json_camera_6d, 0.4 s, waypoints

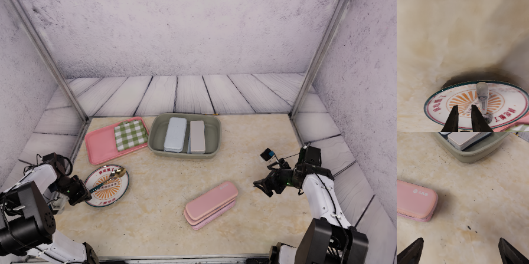R 247 165 829, -51 11 85, 69 -54 48, 89. L -442 257 880, 19 53 83, -65 -56 51, 14. Camera 890, -1 -65 -76
{"right": {"position": [0.247, 0.165, 0.829], "rotation": [-0.516, -0.832, -0.204, 0.689, -0.545, 0.478], "gripper": 0.089}, "left": {"position": [-0.442, 0.257, 0.880], "rotation": [-0.734, 0.636, -0.240, -0.652, -0.560, 0.510], "gripper": 0.014}}

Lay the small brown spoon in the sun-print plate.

{"right": {"position": [0.247, 0.165, 0.829], "rotation": [-0.516, -0.832, -0.204, 0.689, -0.545, 0.478], "gripper": 0.089}, "left": {"position": [-0.445, 0.276, 0.902], "rotation": [-0.734, 0.636, -0.240, -0.653, -0.562, 0.508], "gripper": 0.000}}
